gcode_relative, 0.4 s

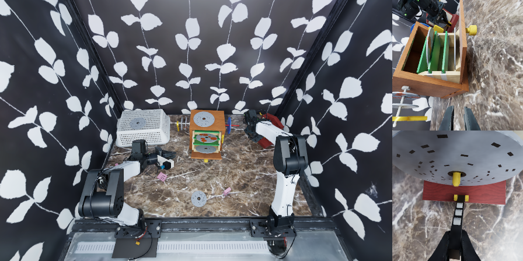R 479 -322 80, 38 -40 -83, -84 -53 -12, 15. L 319 165 126, 39 -86 -33, -59 4 -81, 13. Camera -122 56 856, 64 -1 -77, -1 -100 1

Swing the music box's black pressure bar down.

T1 G91 G1 X-0.8 Y1.5 Z-0.9 A0.0 B0.1 C0.2 S11.9
T2 G91 G1 X0.0 Y0.0 Z0.0 A0.0 B0.0 C0.0 S12.6
